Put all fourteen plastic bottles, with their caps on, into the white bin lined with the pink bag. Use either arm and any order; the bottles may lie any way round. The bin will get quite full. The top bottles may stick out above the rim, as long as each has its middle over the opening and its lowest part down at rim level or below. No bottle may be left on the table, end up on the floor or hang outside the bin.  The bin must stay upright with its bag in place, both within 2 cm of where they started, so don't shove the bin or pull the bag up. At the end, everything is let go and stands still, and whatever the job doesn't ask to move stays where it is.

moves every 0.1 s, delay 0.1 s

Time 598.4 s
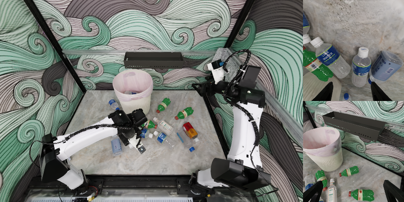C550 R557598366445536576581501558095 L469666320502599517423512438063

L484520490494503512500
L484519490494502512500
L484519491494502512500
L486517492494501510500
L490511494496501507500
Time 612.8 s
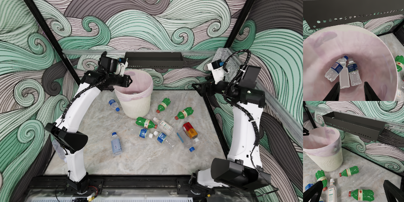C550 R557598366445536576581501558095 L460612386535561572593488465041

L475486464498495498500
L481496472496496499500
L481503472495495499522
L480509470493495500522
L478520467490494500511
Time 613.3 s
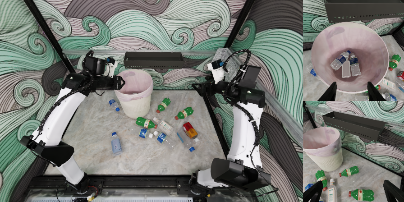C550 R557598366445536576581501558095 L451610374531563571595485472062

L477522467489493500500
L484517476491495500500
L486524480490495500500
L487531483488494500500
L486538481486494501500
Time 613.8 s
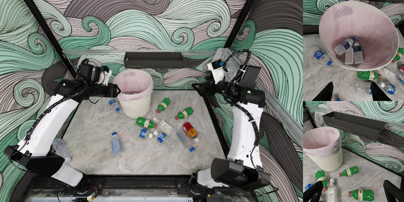C550 R557598366445536576581501558095 L444618365526572565597482481063

L486538481484493501500
L486538480483492501500
L487536480484492501500
L487539479482492501500
L487541477481491501500
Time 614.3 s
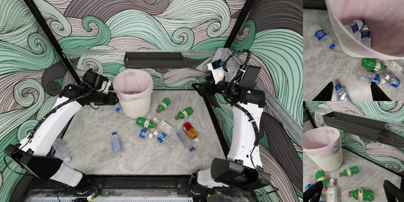C550 R557598366445536576581501558095 L440633360520584551598481493063

L489533480483492501500
L490537478481492501500
L490541477478491502500
L492539480480493502500
L493544478477492502500
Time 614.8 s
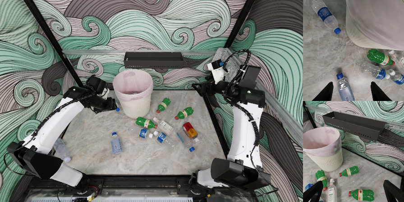C550 R557598366445536576581501558095 L436643355514592538598482508063

L493547475475491502500
L493551472471490502500
L493552470470489502500
L495540474475492502500
L496534473477492502500
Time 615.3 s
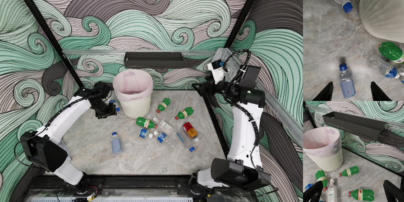C550 R557598366445536576581501558095 L433658350508598516597489523063

L497529474479493501500
L497529474479493501500
L497528475480494502500
L497525476481495502500
L498522476482496501500
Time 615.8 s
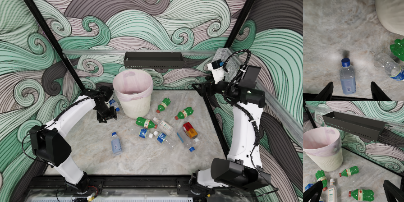C550 R557598366445536576581501558095 L432664348506600504595493531063

L498520476483496501500
L497520476483496501500
L498519477483496502500
L497519477483496502500
L498517478485497501500
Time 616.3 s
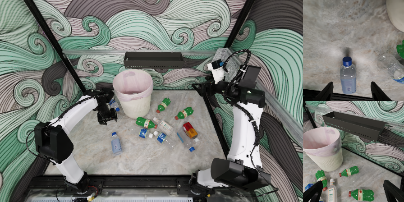C550 R557598366445536576581501558095 L432668346505600497594496535063

L498513479487498501500
L498510480488499501500
L499509481489499501500
L499509481489499501500
L499509481489499501500
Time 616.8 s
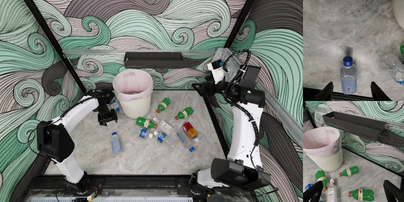C550 R557598366445536576581501558095 L431670345505600494593497537063

L499508483490499501500
L499506488492500501500
L500502492495500500500
L500500496
hold
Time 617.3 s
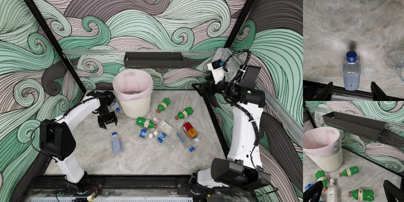C550 R557598366445536576581501558095 L431672341505599485593501537063

hold
hold
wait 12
L500511500496501498500
L500523499491501497500
L500537497486502495500
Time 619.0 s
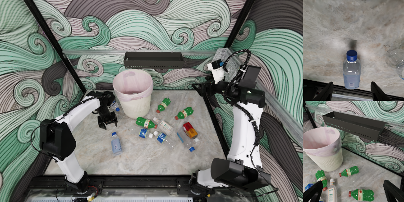C550 R557598366445536576581501558095 L431674341506598482593502538063

L501546495483502493500
L502538494486502493500
L504536491487502493500
L506535490487502493500
L506534489490501494500
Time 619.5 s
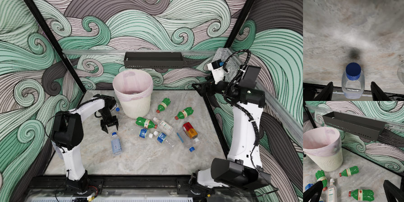C550 R557598366445536576581501558095 L431688340512593465593502536063

L504533489492501496500
L503520491496501497500
L503510495
L502505495
L501504494
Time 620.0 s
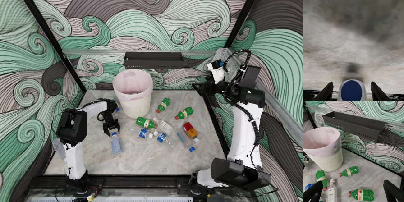C550 R557598366446536576581501558095 L432696340514591461593501536063

L501504492497500499500
L501503492497500500500
L500503493497500500460
L500501496498500500460
L500501498499500500473
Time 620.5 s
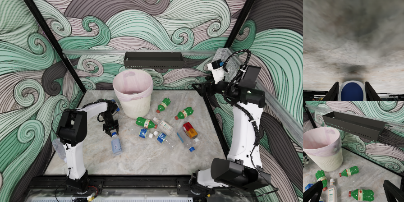C550 R557598366445536576581501558095 L432697338515590460593501536029

L500501498499500500488
L500500498499500500489
L500500498499500500489
L500493499
L499485500
L499471502
L499457506
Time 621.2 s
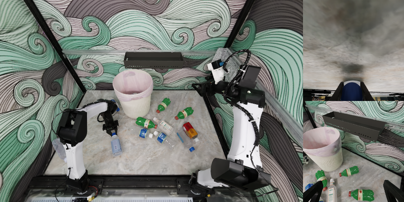C550 R557598366446536576581501558095 L432695337514589457593502536029

L499462507
L498473502
L497483498
L498485499
L499486502
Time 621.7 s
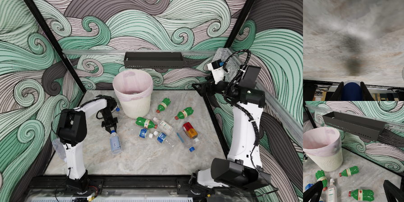C550 R557598366446536576581501558095 L432689338514589456594502535029

L499487503503500500490
L499487504504500500490
L499489504504500500490
L499492503
L499497502
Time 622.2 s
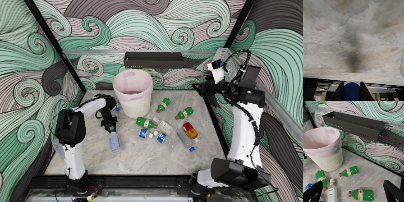C550 R557598366445536576581501558095 L432685339515590458593501536029

hold
L499502500
L499502500
L499502500
L499502500
L500502500
L500502500
L500502500
L500502500
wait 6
L501488505505499498507
L501474510510499496500
L503456517518499494500
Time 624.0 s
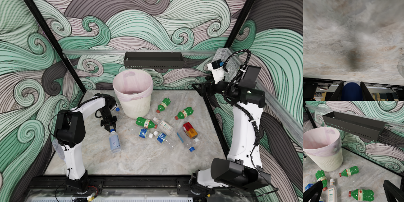C550 R557598366446536576581501558095 L431685339515590460593500536029

L505440524524498492500
L508431527528498491500
L511431525527499491500
L512434522525499491500
L513436521524499491500
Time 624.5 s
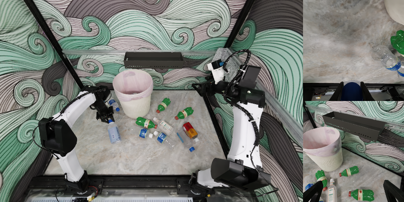C550 R557598366446536576581501558095 L433661348522597491592482534029

L514436521525499490500
L515433521526499490500
L515430520527499489500
L516428521529499489500
L517427521530500489500
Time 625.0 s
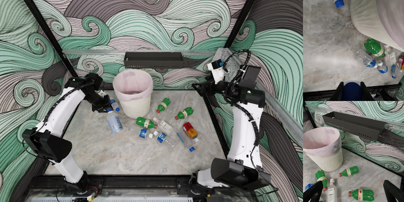C550 R557598366446536576581501558095 L435639354530594519590466529029

L518426523531500489500
L518423525532500488500
L517422525533501488500
L516419525534501488500
L517416524535501488500
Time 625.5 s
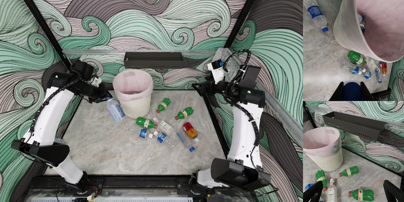C550 R557598366446536576581501558095 L438618360536581545586452518029

L517414524536501488500
L517413525536501489500
L515419527535501490500
L514426530534501492500
L514444537529501494500
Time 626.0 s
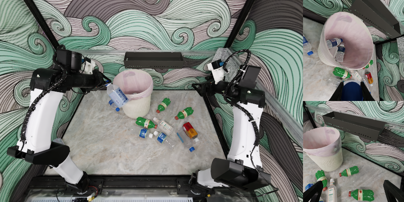C550 R557598366446536576581501558095 L442594365544559568580440500029

L514454542527501496500
L515462548526501498500
L515467550526501501500
L517474549525502503500
L517479548523502505500
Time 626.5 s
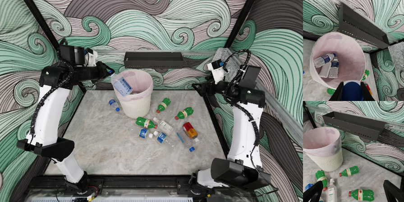C550 R557598366446536576581501558095 L446592379544548576581442491029

L518489544520503508500
L519497542518504510500
L517496534516504509500
L516498530515505509500
L517501528514505510500
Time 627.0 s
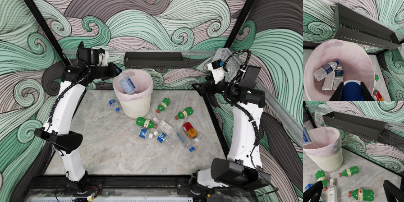C550 R557598366446536576581501558095 L451601390541551576587453485029

L518506529513506511500
L516501525513505508500
L516506526511505509500
L516508526511505509500
L519516528510505511500
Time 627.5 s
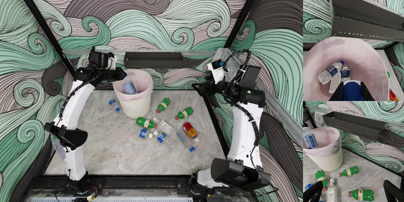C550 R557598366446536576581501558095 L455612396538557573591465480029

L517509524510504508500
L516510524510505509500
L515512525510505509500
L516519527509505511500
L515512524509504508500
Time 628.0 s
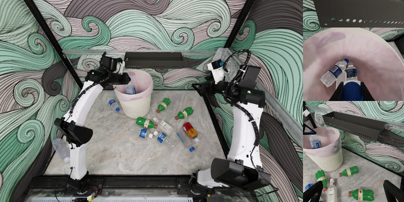C550 R557598366446536576581501558095 L459625400533564569594477475029

L515514523509505509500
L513513522509505509500
L513515523509506510500
L513524524507506511500
L512529523506506512500
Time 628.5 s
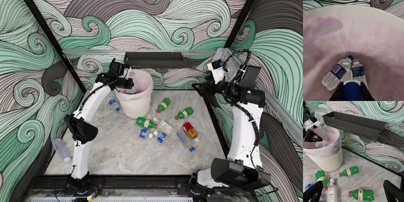C550 R557598366446536576581501558095 L462639403528572564595490470029

L510522520506506510514
L508513517507505508500
L507500515508504504509
L506492513509503502500
L507480512511504501500
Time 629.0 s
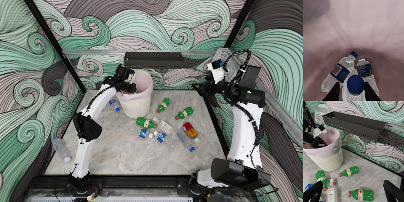C550 R557598366446536576581501558095 L463648405523575561594499465042

L508468510513506500500
L510449504517509499500
L512430498521512499500
L514416488523516498500
L513420489522513497500
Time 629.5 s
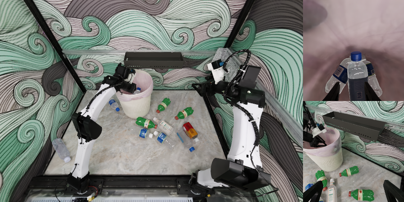C550 R557598366446536576581501558095 L463643404525573564591506458042

L515413484523515496500
L516423481521515497500
L519432479519517499500
L517446485516513498500
L513458491513509497500
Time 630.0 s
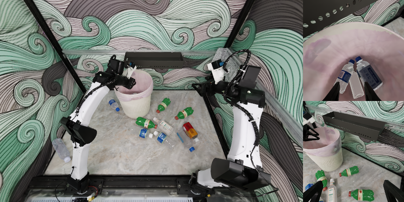C550 R557598366446536576581501558095 L467625397535564569583513446042

L509464497512506496500
L507467500511504496500
L507468500511504496500
L506468500511503495500
L506469501510503495500
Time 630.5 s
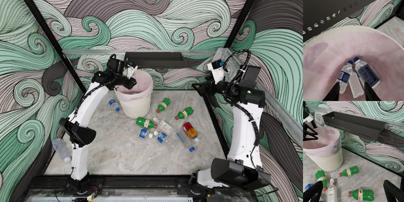C550 R557598366446536576581501558095 L467622396537562569581515444042

L506474502509502496500
L506483504506501497500
L504491505504501498500
L502494504
L501501504
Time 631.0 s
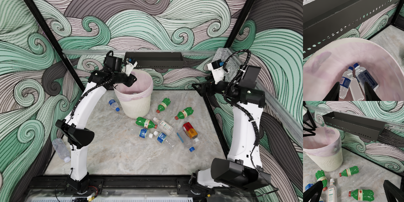C550 R557598366446536576581501558095 L469615396541555573581516443042

L499504503
L499505503
L499505502
L499505502
L500505502
L500505502
L500505502
L500504502
L500504501
L501505501
L500505501
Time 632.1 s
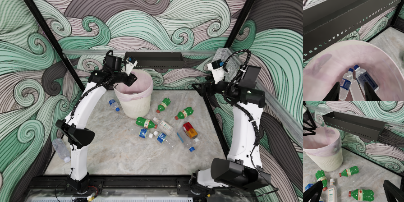C550 R557598366446536576581501558095 L469614396541554573581516443042

L500505501
L500505501
L500503500
hold
hold
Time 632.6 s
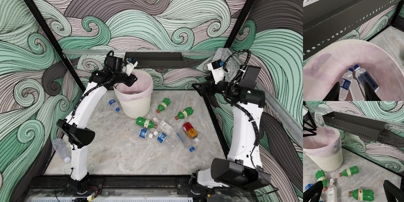C550 R557598366446536576581501558095 L469615396541555573580516443042

hold
L506492489502504501500
L512483480505508502500
L518479470506511504500
L524470460508514505500
L519465462509513503500
L518470460508513504500
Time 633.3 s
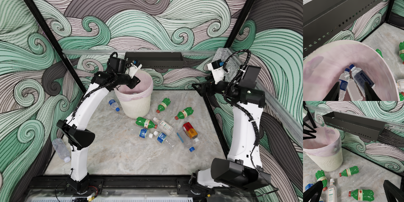C550 R557598366446536576581501558095 L477613389547554570572522434042

L517480459506513506500
L514488467504510506500
L518497465503512507540
L519503464502512509540
L518504463502512509532
